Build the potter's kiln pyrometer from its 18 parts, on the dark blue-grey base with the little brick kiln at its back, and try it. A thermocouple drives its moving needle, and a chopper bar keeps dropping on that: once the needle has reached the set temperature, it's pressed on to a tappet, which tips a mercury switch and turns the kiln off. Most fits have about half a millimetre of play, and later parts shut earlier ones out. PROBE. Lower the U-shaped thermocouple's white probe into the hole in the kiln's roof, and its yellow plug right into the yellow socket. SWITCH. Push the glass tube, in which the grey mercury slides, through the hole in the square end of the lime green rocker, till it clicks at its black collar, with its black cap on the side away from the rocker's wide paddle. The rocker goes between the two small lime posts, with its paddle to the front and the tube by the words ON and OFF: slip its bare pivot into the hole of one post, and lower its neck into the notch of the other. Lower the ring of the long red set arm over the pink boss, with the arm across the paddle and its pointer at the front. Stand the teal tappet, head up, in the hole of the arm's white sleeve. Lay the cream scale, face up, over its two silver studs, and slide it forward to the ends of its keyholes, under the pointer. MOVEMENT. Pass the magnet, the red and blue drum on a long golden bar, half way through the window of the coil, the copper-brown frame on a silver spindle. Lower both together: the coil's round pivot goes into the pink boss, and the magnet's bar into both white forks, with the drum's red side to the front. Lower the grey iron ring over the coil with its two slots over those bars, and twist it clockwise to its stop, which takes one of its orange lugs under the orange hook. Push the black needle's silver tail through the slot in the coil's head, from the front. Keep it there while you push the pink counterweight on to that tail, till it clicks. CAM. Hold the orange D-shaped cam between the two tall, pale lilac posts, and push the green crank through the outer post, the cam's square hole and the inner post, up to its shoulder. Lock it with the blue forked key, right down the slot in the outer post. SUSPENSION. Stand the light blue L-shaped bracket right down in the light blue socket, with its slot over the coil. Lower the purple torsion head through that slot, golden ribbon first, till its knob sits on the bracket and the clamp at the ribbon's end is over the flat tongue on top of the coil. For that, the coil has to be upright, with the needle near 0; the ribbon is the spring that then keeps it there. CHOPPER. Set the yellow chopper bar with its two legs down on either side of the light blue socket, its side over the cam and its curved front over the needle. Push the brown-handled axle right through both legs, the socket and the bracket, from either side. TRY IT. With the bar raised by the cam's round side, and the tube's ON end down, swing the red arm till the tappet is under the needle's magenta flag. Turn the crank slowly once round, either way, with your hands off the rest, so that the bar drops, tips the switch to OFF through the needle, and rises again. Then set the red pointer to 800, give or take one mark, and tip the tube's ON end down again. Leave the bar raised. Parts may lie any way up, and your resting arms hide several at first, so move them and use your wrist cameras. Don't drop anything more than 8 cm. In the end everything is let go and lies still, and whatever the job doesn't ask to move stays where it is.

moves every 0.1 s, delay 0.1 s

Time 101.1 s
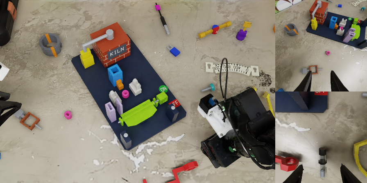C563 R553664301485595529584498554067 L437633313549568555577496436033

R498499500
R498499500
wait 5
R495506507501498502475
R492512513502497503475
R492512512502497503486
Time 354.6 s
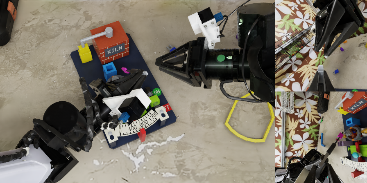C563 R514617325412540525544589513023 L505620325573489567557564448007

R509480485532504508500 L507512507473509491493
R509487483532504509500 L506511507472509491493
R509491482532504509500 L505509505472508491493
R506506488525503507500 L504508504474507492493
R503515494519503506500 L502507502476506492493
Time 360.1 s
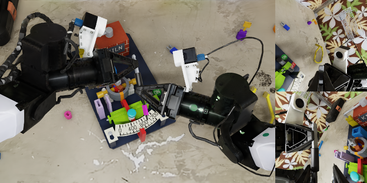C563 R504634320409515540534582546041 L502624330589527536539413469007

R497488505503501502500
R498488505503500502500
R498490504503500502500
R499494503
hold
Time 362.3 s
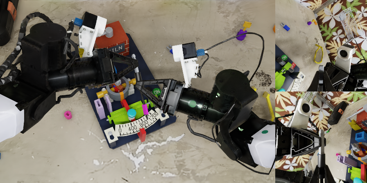C563 R503630322409512540532581549011 L502624330589527537539414468008

R501504499499500499490 L491505492499502502512
R500505498499500498490 L480508486499503503500
R503516505498498491490 L470513484504504509500
R505527511498496483490 L464520482509505514500
R509535513497493478490 L468529485513506518500
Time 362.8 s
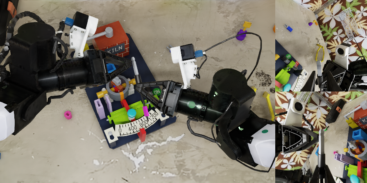C563 R503633322410518540537579548011 L496623330588528538541416465020

R513543510495491475490 L472538488514506521500
R518547499492486474490 L476542489513507522500
R520546491490483475490 L477541489513508522500
R522539485488481478490 L478538490514509522500
R523533481487480481490 L479536489514510521500
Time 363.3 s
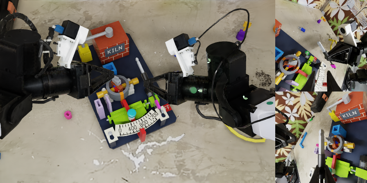C563 R510643329416544531554567551011 L487631328584539538554435447020

R525526474484479485490 L480537488513511521500
R527520469483478488490 L479540487512511522500
R529513463480477492490 L479541486511512522500
R531508458479477496490 L478542484510513522500
R521518467482484498490 L478542483509514522500
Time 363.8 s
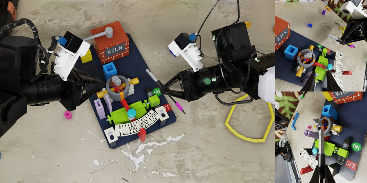C563 R521648327422562507555562556011 L481639327579550536558460429020

R510528476486491500490 L479542482508514522500
R501526482489495501490 L484536483504511517500
R498517486492497502490 L484537482504512516500
R498508487494498503490 L483538482503512517500
R498505488494499503490 L485535483501510514500
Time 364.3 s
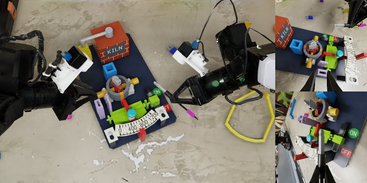C563 R526654324425566495553565555011 L476646325573559534552483416020

R498505488494499503490 L486534483501510514500
R498505488494500503490 L487532483501510513500
R498504490494500503490 L487532483500509512500
R498502493496500502490 L488529484498507510500
R498499498 L492527486496505508500
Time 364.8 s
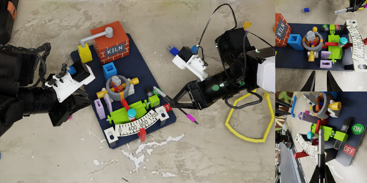C563 R526655321424564492551568553011 L472651324569566531543498410020

L497525488495503505500
L500525489494502504500
L502524489494501503500
L502521490494501503500
L502519489494501502500
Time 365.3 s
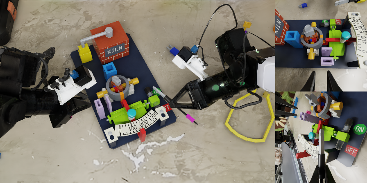C563 R525655321423563492551569552011 L472655324567568530541500409020

L500517489494501502500
L499515489494500502500
L499515488494500502500
L499514488494500502500
L499515488494500502500
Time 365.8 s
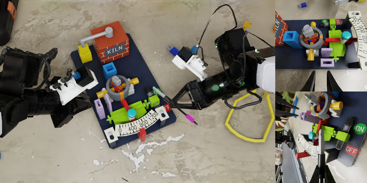C563 R525655321423563492551569552011 L473656324567568530540500408020

L499513489494500502500
L499510492495500502500
L499506495497500501500
L499503496
L499501498
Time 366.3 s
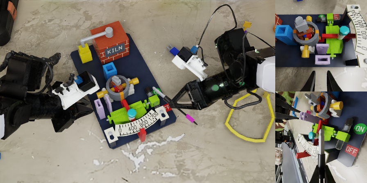C563 R525655321423563492551569552011 L473659322566570526540497408020

hold
hold
hold
hold
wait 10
L502499501500499499527
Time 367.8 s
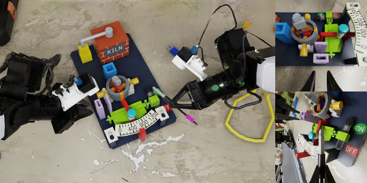C563 R525655321423563492551569552011 L472660321566571525540496408020

L503500502499498499527
L504501504500498499514
L505501505
L509506508502498499500
L511510509
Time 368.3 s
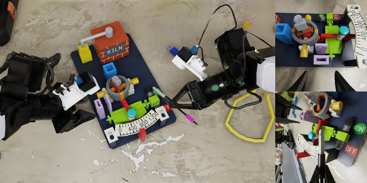C563 R525655321423563492551569552011 L473659321567570526541495409047

L511512510
L509512508
L505509507
L504508504
L504509502
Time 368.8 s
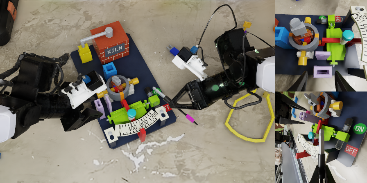C563 R525655321423563492551569552011 L477662324567569527542495409047

L504512500499500501500
L504515498
L503515498498500502500
L502511498500501502500
L500509498
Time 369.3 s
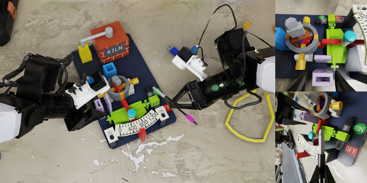C563 R525655321423563492551569552011 L478664324567569526541495409047

L499507499
L499507499
L499508499
L499508498
L499507498
L499505498
hold
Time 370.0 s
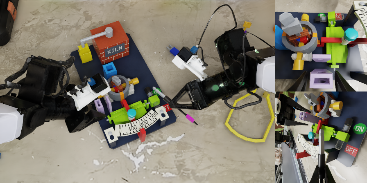C563 R525655321423563492551569552011 L479666324566570526541495409047

hold
hold
L500500500500501500495
L500500500500501500495
L500500500500501500494
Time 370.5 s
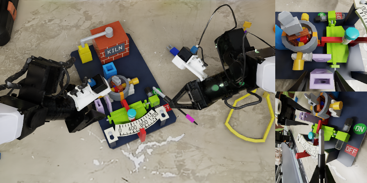C563 R525655321423563492551569552011 L478666324566570526541496409044

L501499500500500500494
L501499500500500500494
L501499500500500500494
L500499500500500500494
L500499500500500500494
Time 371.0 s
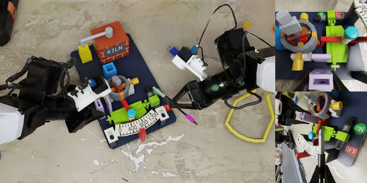C563 R525655321423563492551569552011 L479666324566570526540496408034

L500499500500500500494
L500499500500500500494
L500499500500500500494
L500499500500500500494
L500499500500500500495
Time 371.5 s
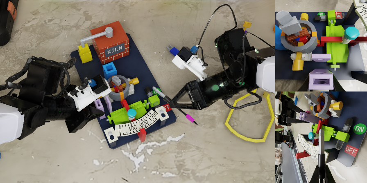C563 R525655321423563492551569552011 L479666324566570526540496408026

L500499500500500500495
L500499500500500500507
hold
hold
hold
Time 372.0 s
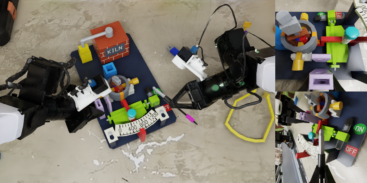C563 R525655321423563492551569552011 L479666324566570526540496408026

L503497500500499499500
L506495500500498499500
L508494499501497498500
L510493498500497498500
L513493497500497497500
L514493496500497496500
L516492496501498495500
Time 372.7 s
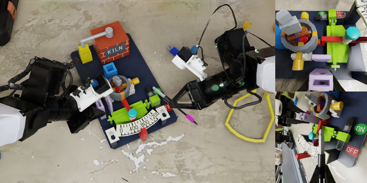C563 R525655321423563492551569552011 L479666324564572527542497409026

L517492495501498494500
L517492495501499494500
L518491494501499494500
L519491494501500494500
L520491493501500493500
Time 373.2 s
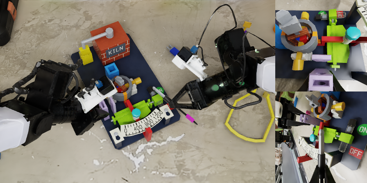C563 R525655321423563492551569552011 L482666323562572530546497411026

L520491492501501493500
L521491491501502493500
L520491492501503493500
L518493492500504493500
L516495492500505494500
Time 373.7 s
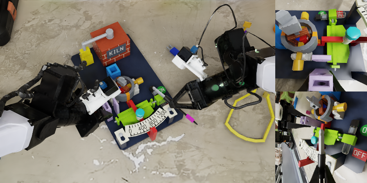C563 R525655321423563492551569552011 L484666322561572532549497413026

L515495492500505494500
L515495492500505494500
L516495492500505494500
L515495492500505494500
L515495492500505494500
L516495492500505494500
L516495492500505494500
L515495492500505494500
L512496494500504495518
L510497495500503496518
L505498498500501498511
L497500503
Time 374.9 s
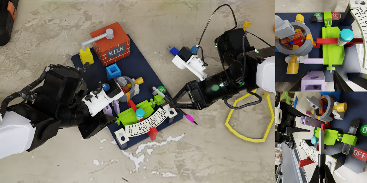C563 R525655321423563492551569552011 L486666321563572530547496412043

L495501504500498501500
L494501504
L495501503
L495501503
L496500504
L496500504
L496500504
L496500504
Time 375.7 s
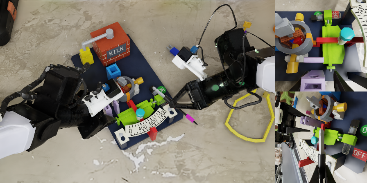C563 R525655321423563492551569552011 L485666321562572530547496412043

L497499504
L499499503
L500499502
L500499502
L501499502
L501499502
L501499502
L501499502
L501499502
hold
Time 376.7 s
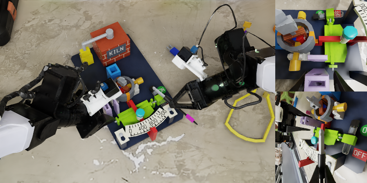C563 R525655321423563492551569552011 L484666321562572531548496412043

hold
hold
hold
L490496491497500501500
L480492481494500502500
L470490479492493504500
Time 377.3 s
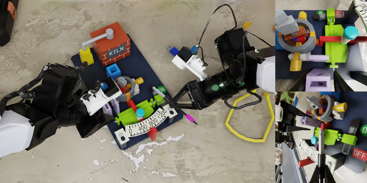C563 R525655321423563492551569552011 L483666321561573531549496413043

L467489478491487505500
L473503479489482507500
L478517480487477509500
L481526481487474510500
L482526482489473509500
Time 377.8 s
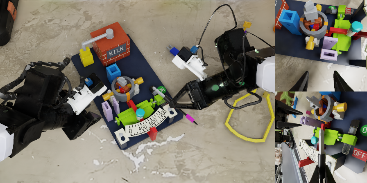C563 R525655321423563492551569552011 L475661319553576537561495421043

L481520487493471508500
L481515492496470507500
L481511493498470506500
L480511492500470506500
L478511491502469505500
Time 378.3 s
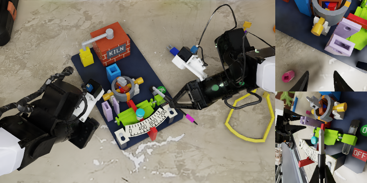C563 R525655321423563492551569552011 L472667315532584544584497445043

L477509491503469505500
L477506493506469503500
L477503495508469502500
L476502494510470502500
L476500495512471501500
